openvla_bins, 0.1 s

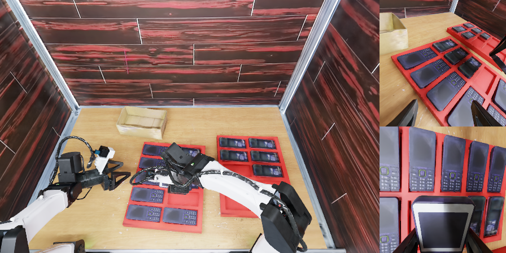R -61 202 802, -35 37 86, 3 -91 40, 54. L -254 165 827, 78 -13 61, 60 40 -69, 65. Camera 879, -1 -63 -77

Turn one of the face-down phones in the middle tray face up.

129 134 135 124 133 124 40 128 127 128 145 125 156 183
